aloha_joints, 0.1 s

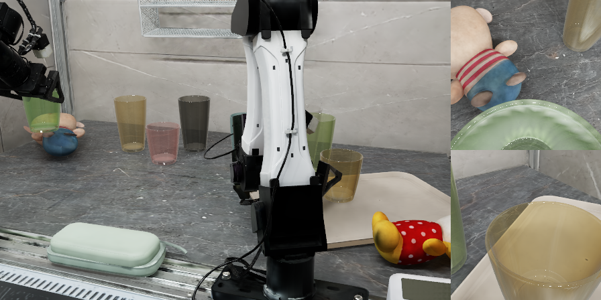R joints 29 108 17 70 61 20, 343 -289 74, 81 -56 -18, -57 -82 -1, 91. L joints 7 61 42 -22 5 5, 329 332 178, 74 0 -67, 0 -100 0, 83. Camera -551 -403 403, 90 31 -31, 32 -95 0
[0.120, 1.072, 0.731, -0.382, 0.083, 0.092, 0.90, 0.501, 1.891, 0.303, 1.215, 1.067, 0.348, 0.99]

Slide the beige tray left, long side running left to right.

[0.120, 1.072, 0.731, -0.382, 0.083, 0.092, 0.47, 0.501, 1.638, 0.223, 0.924, 0.914, 0.403, 1.00]
